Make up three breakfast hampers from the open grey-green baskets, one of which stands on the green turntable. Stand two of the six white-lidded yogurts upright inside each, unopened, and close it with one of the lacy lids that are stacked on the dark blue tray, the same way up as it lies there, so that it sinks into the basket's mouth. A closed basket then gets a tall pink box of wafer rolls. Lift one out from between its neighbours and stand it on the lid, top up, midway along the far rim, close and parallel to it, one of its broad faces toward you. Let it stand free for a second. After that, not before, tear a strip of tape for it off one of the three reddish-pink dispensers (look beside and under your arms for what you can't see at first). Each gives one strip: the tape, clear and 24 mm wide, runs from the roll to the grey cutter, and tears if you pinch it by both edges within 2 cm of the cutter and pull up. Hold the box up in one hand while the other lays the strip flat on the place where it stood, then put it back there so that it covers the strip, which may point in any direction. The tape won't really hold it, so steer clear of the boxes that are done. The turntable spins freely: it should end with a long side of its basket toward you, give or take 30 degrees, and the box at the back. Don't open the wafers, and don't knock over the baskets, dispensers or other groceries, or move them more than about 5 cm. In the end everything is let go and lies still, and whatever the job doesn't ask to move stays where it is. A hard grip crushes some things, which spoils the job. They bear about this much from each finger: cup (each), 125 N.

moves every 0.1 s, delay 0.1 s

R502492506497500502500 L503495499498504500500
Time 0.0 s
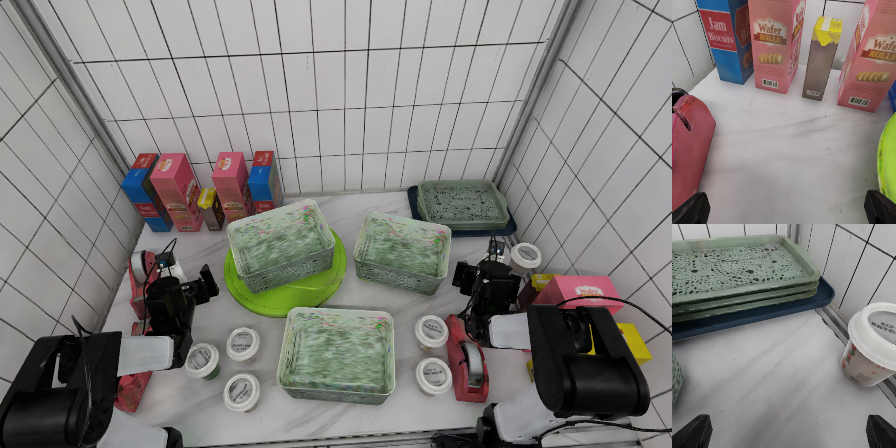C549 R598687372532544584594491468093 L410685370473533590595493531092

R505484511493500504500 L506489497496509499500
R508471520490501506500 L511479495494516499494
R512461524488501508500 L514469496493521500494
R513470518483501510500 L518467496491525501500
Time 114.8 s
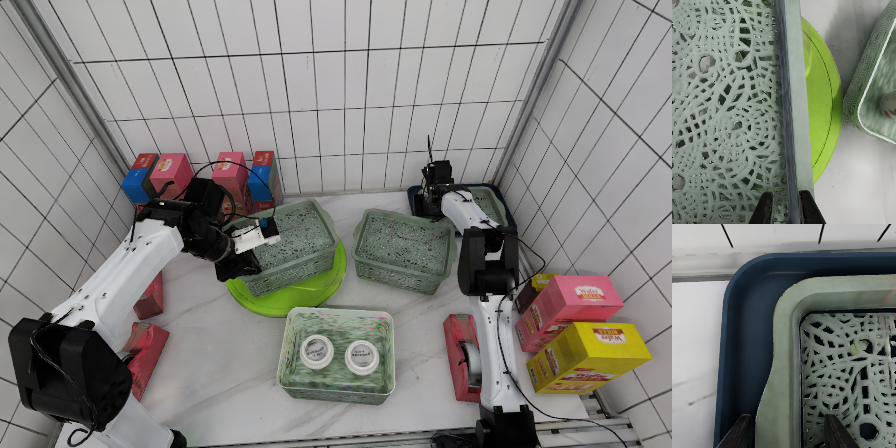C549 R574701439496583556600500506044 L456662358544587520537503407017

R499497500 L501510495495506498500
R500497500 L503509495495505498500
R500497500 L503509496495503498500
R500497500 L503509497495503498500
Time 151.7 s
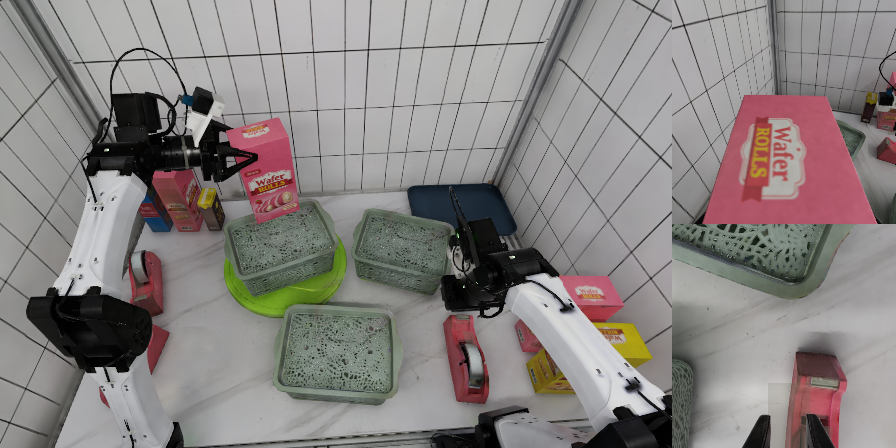C549 R568667343493595531599503512022 L462605390590521539540501408062

R474490513506496499500 L483500485492494499490
R465485519509493500500 L478496479493492499490
R474489517508495500500 L480487480497493499490
R475488519508496501500 L479478475502495500490
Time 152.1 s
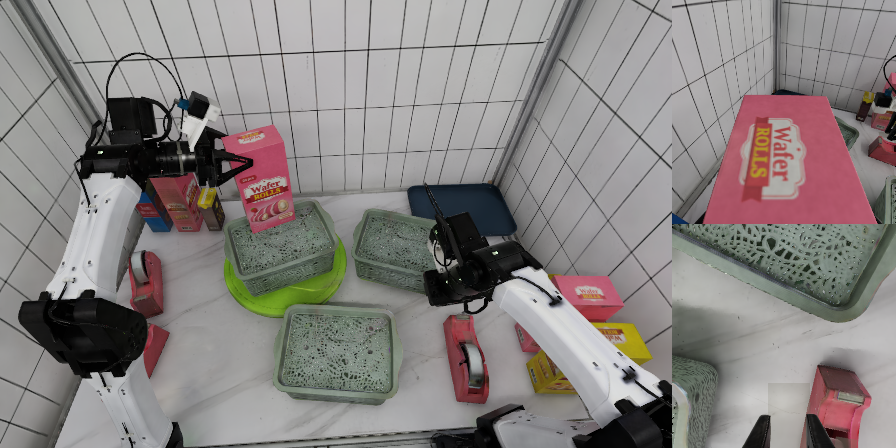C549 R559664346490593535598502520022 L459608387588524541543493410062

R472487520509496501500 L479481471502497500490
R463484524511493501500 L475490469
R471488519509495501500 L481494474
R472488520509496502500 L483494472499500499490
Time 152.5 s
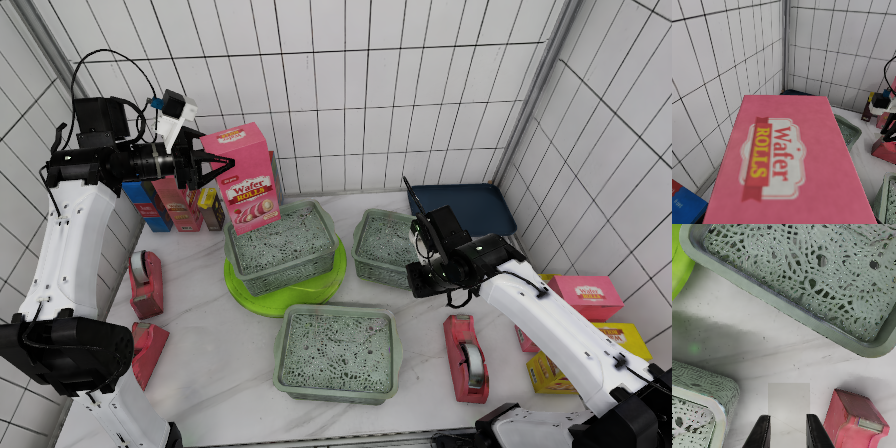C549 R550660351486591540596502528022 L452604382585524546548496413062

R470487522509496502500 L483494468
R461484525511494503500 L478494464
R469488520509496503500 L484492469
R470488520509497503500 L488493469501502498490
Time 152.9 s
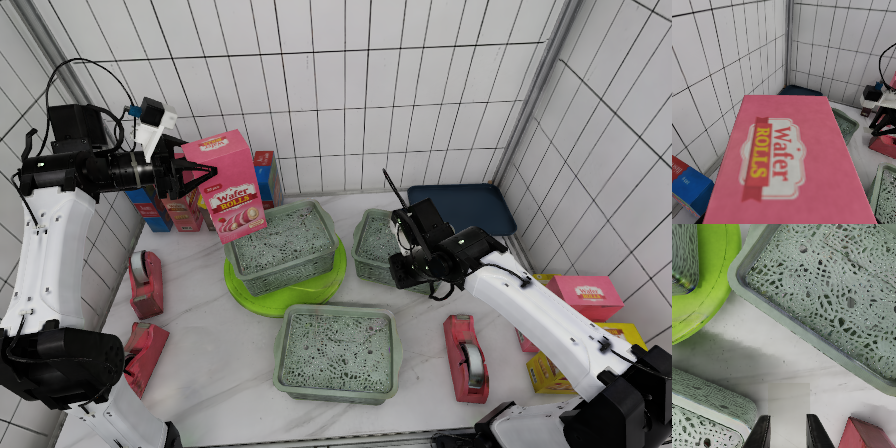C549 R541657356482587545594501535022 L445604376584525548551496414062

R468487522510497503500 L491495470500503497490
R460484526511495503500 L487495468499502497490
R468488520509496503500 L490493474500502497490
R469488521509497503500 L495493476500503497490
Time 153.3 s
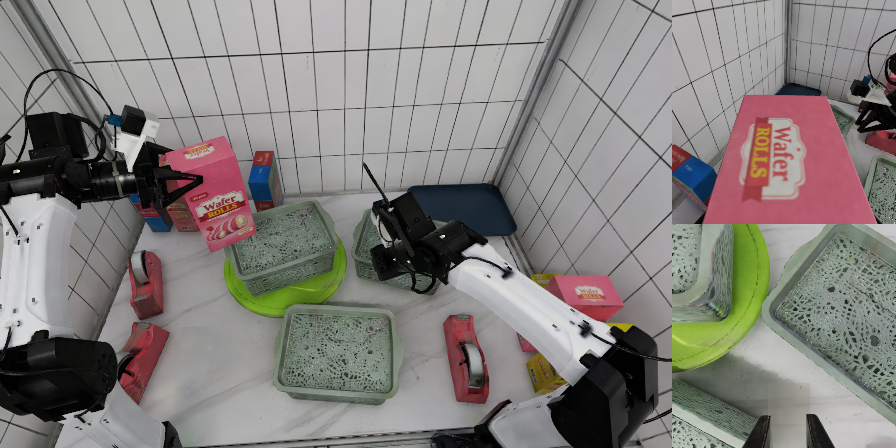C549 R531654361477584550591501540022 L440604371584525549551496414062

R467488522509496503500 L499492478500503497490
R458486526510495504500 L498492478500503497490
R467489520508496503500 L498490481501502498490
R467491519508495503500 L500489483501502498490
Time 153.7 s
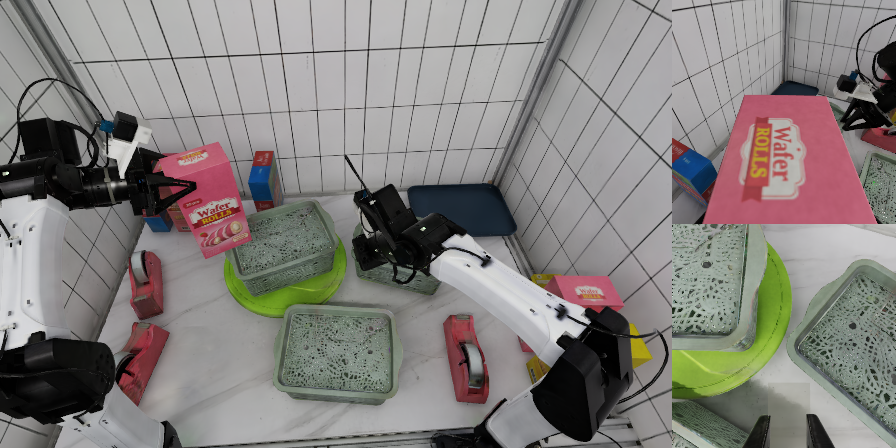C549 R522652367472580554590501545022 L438605368584525548551494414062

R464491521508494503500 L502488485502502497490
R456490525509493503500 L502488487502502497490
R464493519508494503500 L502489487501502497490
R464495517507494503500 L502489488501502497490
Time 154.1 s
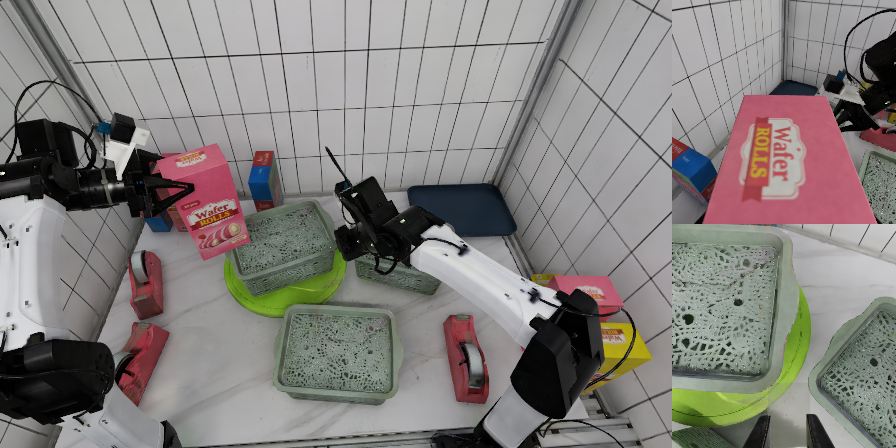C549 R512650373467576556587501549022 L438605367584525548550495414062

R462494518507493503500 L502490489501501498490
R454494524508491504500 L502491491
R462497517506492503500 L502494494
R462500515505492503500 L501498498
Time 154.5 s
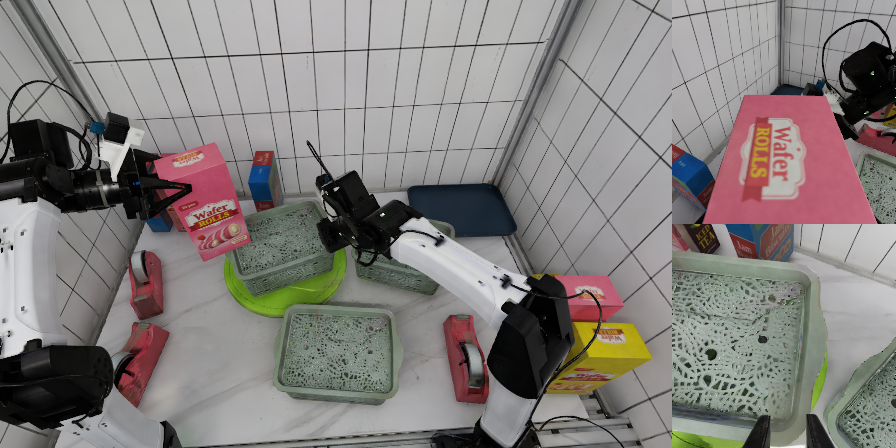C549 R503649379463573558584499554022 L439602364585523547549495413062

R458499516504491503500 L499502502
R450498520505489504500 L499504504
R460501513504491504500 L499503504
R461505511503491503500 L499503504
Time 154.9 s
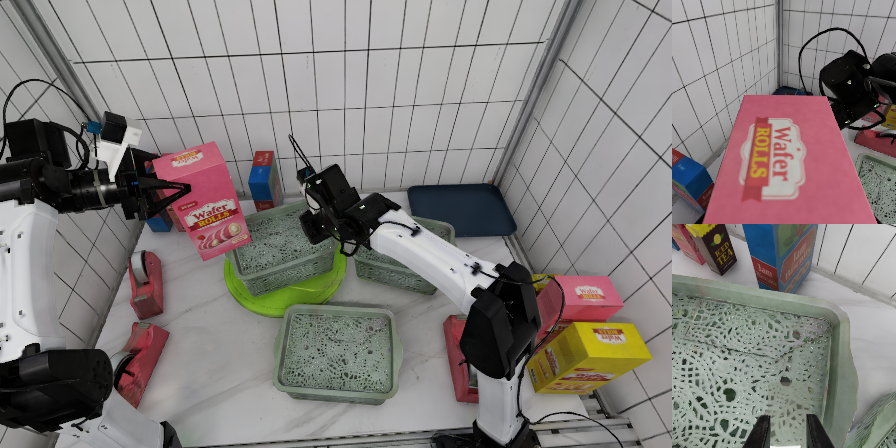C549 R492649385458570558580499560022 L439601363585522547549496413062

R459504512503490503500 L499503503
R452503517504489504500 L499503503
R454512514503489503500 L499503503
R460516509502490502500 L499503503
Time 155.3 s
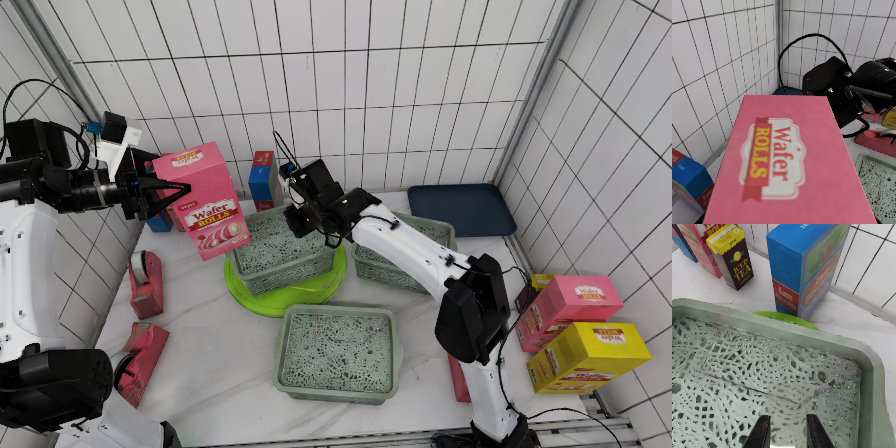C549 R482650391452567556576499565022 L439601363585522547549496413062

R465515507501491502500 L499503503
R469510505502492503500 L499503503
R476510502502494503500 L499502502
R482512499501496502500
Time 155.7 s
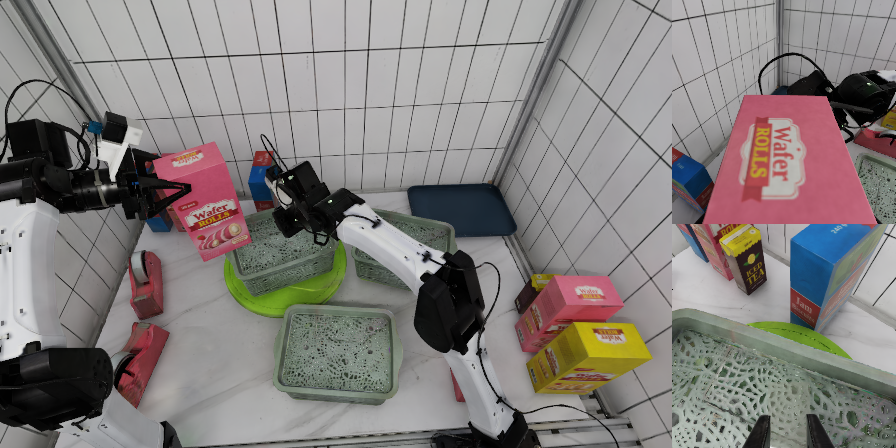C549 R475655394448567553571499570022 L439602364586523547549495413062

R484513498501496502500
R485516497501497502500
R486520497500497501500
R487523496
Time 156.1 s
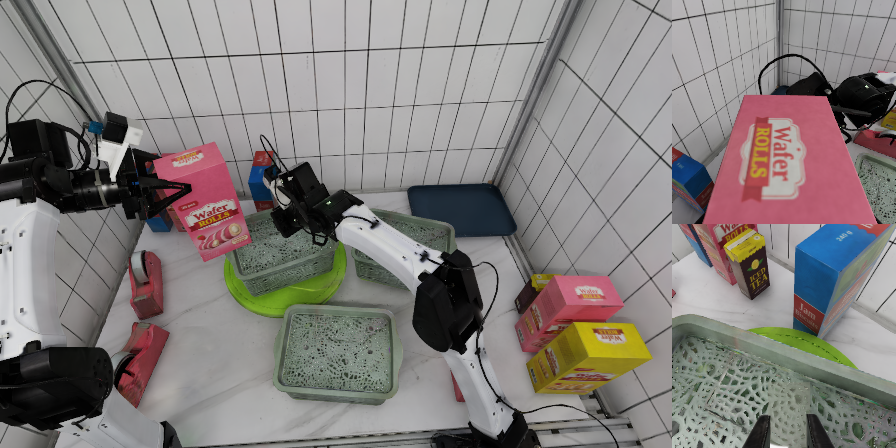C549 R474655395447566554571499571022 L439602364586523547549495413062

R486520496500497501500
R487518496500497501500
R487516496
R488512496
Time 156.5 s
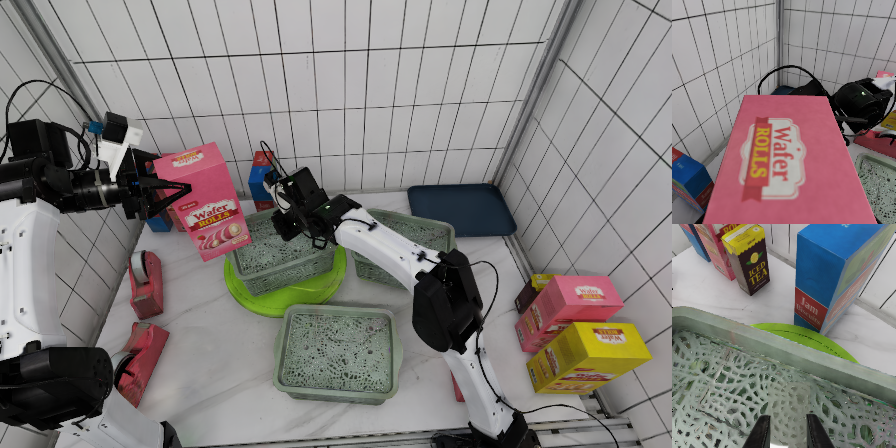C549 R473658395447566554571499571022 L439602364586523547549495413062

R488512496
R488513495
R488513495
R490513496
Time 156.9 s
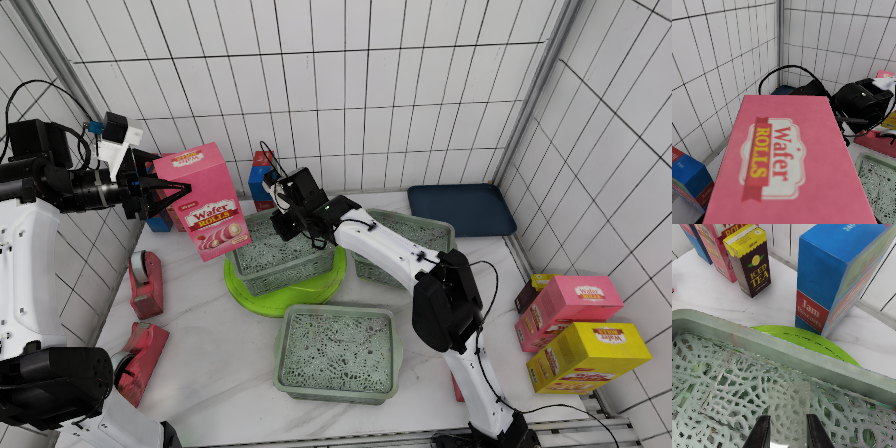C549 R472658395446565554570499571022 L439602364585523547549495413062

R494510497
R498505499
hold
R501497501
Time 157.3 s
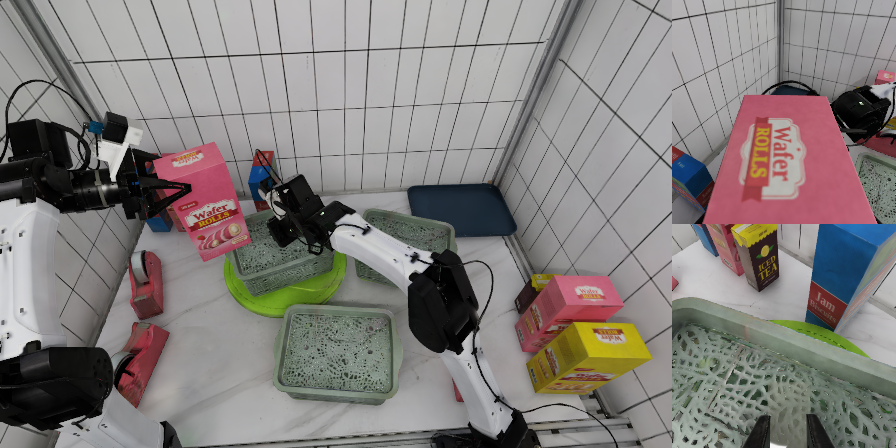C549 R470662394445566552569500573022 L439602364585523547549495413062

R501498501
R501498501
R501498500
R501498500
hold
R501499500
R501499500
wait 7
R501499500500500500523
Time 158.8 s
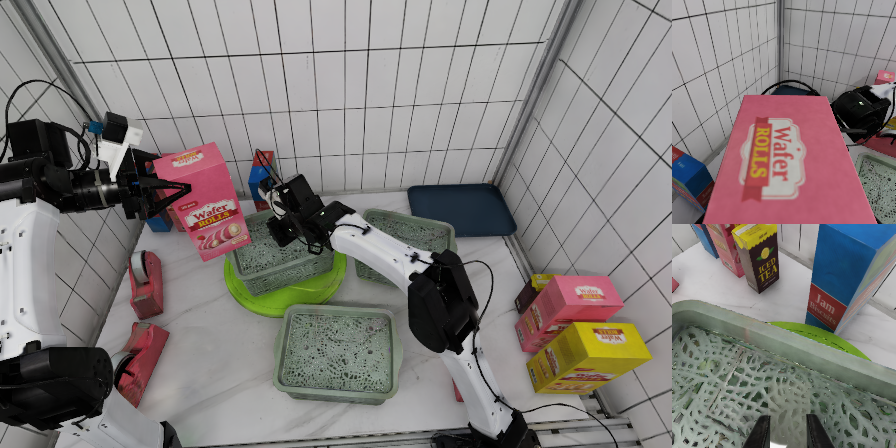C549 R470662394445565552569500573022 L439602364585523547549495413062

R501499500500500500523
R501499500500500500515
hold
hold
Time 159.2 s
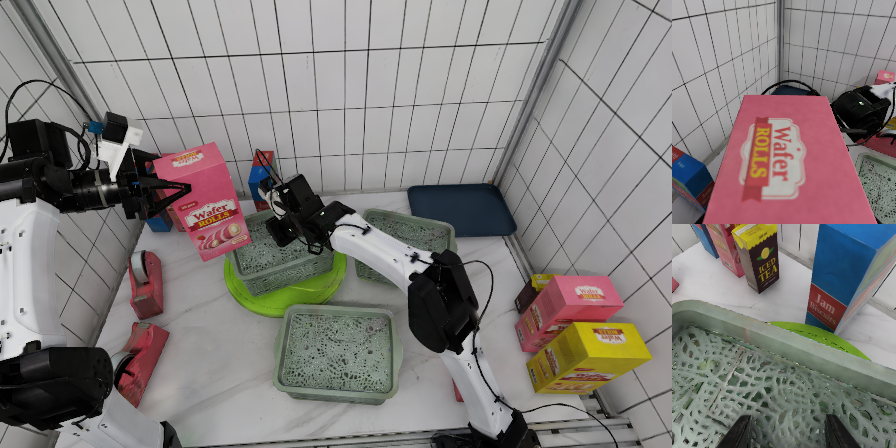C549 R470662394445565552569500573045 L439602364585523547549495413062

hold
R504486496
R508474493
R519467487501506501500
R529458483504512503500
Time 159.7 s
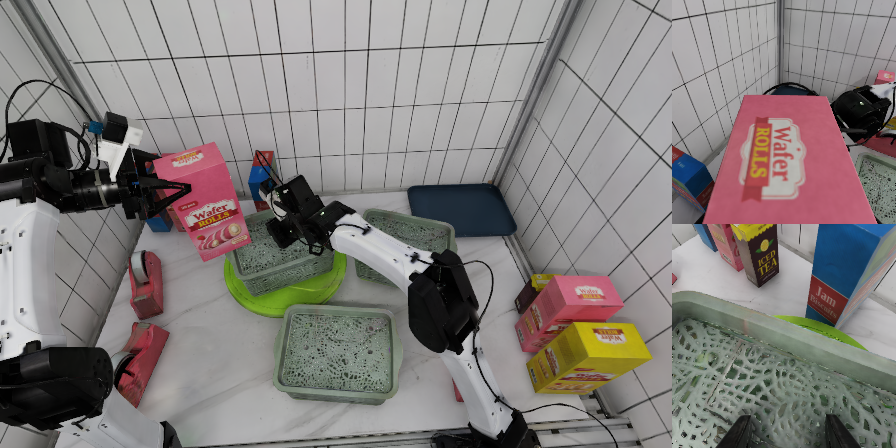C549 R471662393446568551569500573045 L439602364585523547549495413062

R533455482505515504500
R537461484507519505500 L507500507
R536471486507521505500 L513500514
R530484489506519504500 L514501515
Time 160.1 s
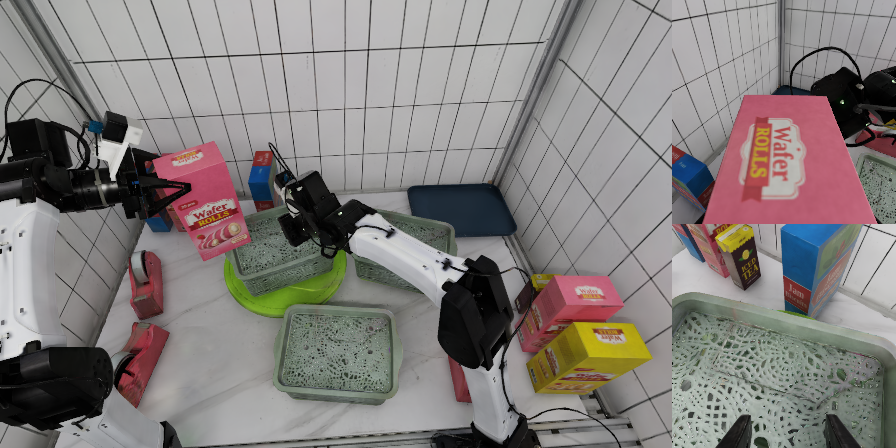C549 R483652386452565559577499564045 L439601365585523547550496413062

R530484491506520504500 L521503523
R532481492508521505500 L524506530498500499490
R530481491507520505500 L523507531
R533478490508521505500 L525508535
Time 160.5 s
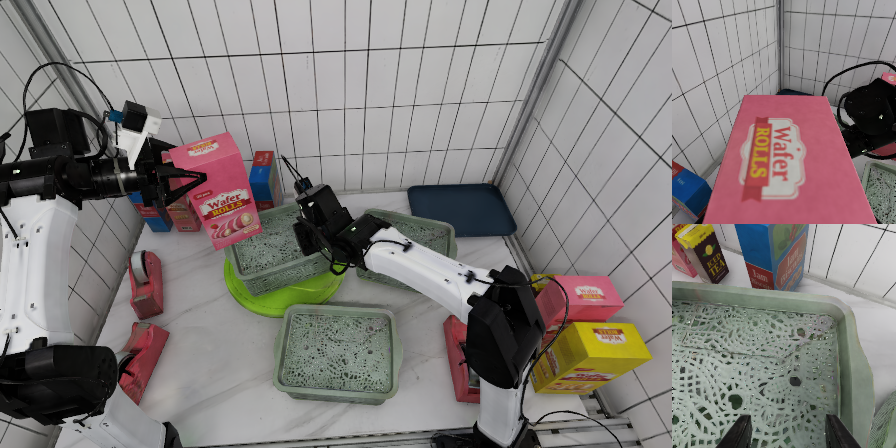C549 R493652381464564567587497549045 L445601370586522546548497412062

R535477490509522505500 L525507536
R533482490508520504500 L523504532499499500490
R537483489508522504500 L525503532501501501490
R540484488508523504500 L525503533501502501490
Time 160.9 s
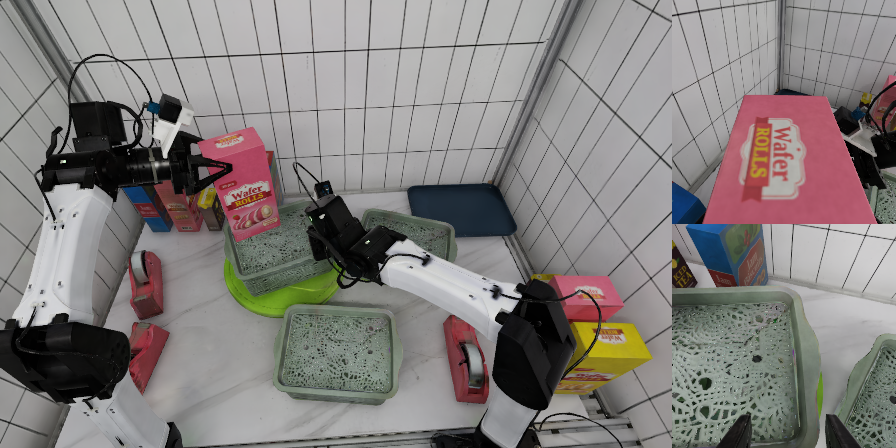C549 R503649376475560576594497533045 L453604381587524544546493412062

R536487489507521503500 L522505528501502501490
R539487488507522502507 L518514521500502500490
R543489486506523501507 L513521515499502500490
R541494485505521500500 L510519511
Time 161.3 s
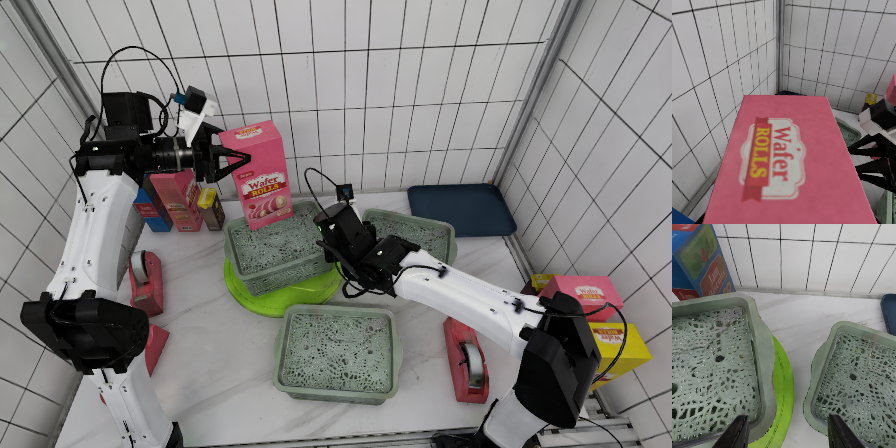C549 R512647373488556582599498515050 L459607389588524541543494410062

R544494483505522500500 L507519508
R545495482505522500500 L506520506
R542496483504521499500 L505516503
R545496482504522499507 L505506500
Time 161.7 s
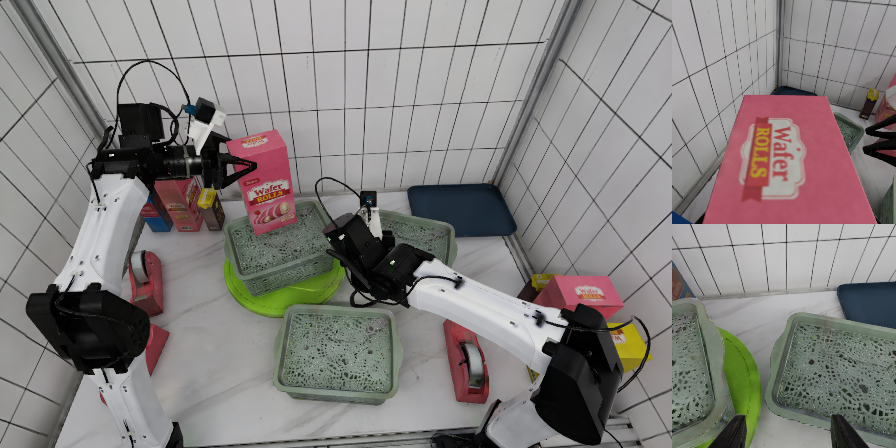C549 R524647368504553585600498497051 L460615392588525540543491410062

R547497481504522498507 L505498497504501500490
R546499481504521497500 L504495495504501500490
R549499480504522497500 L504494494504501500490
R551499480504523497500 L504494494503501500490
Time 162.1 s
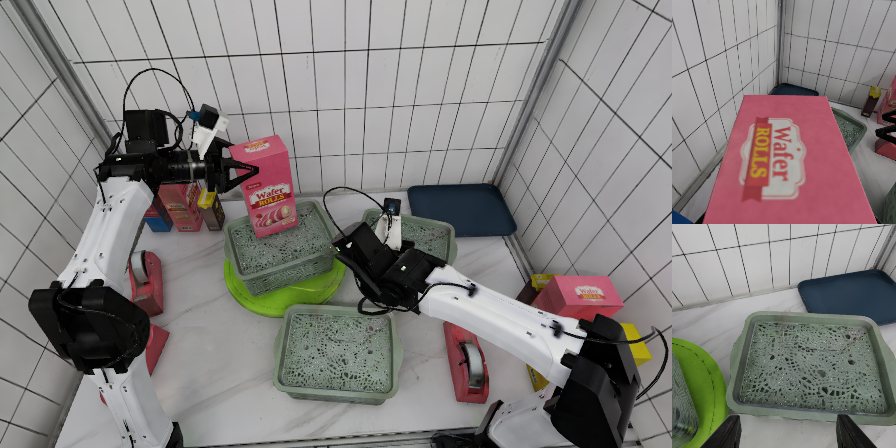C549 R534647363518551584598498479058 L460618393588525540543491410062

R549499481504522497500 L504492493503501500490
R552499480504523496508 L504491493504501500490
R555499479504524496508 L504491493504501500490
R551499480504522495500 L504491493503501500490
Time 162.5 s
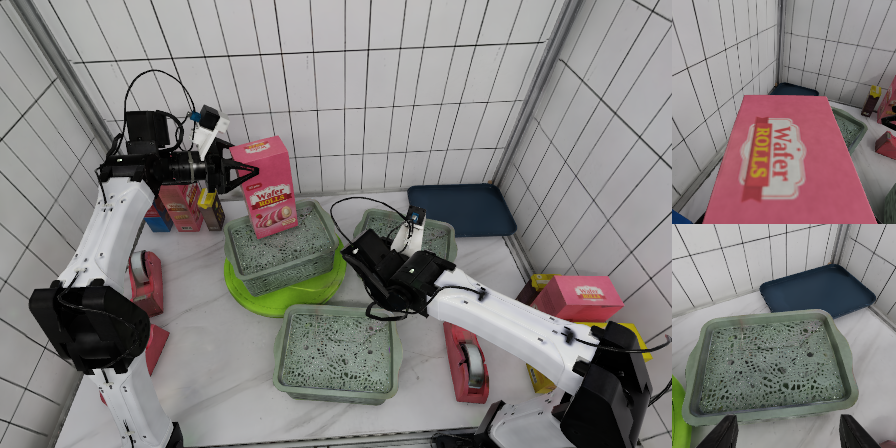C549 R545648358534550580592499462063 L460618393588525540543491410062

R552499479504522494507 L503491495
R553499477504522494507 L501494497
R549498479504521494500 L500498499
R550497478504521493500
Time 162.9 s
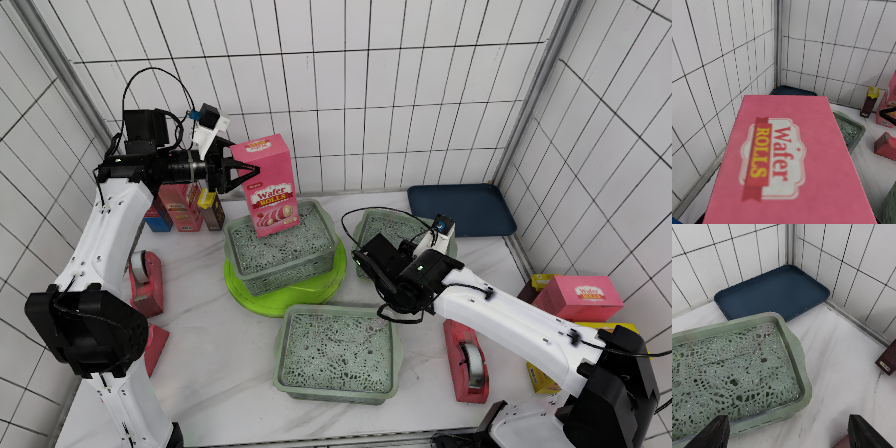C549 R557650353549549572583499444072 L461616391589524539542493410062

R550497477504522492500
R546497478503520492500
R547496477503520491508
R548497476502520491508
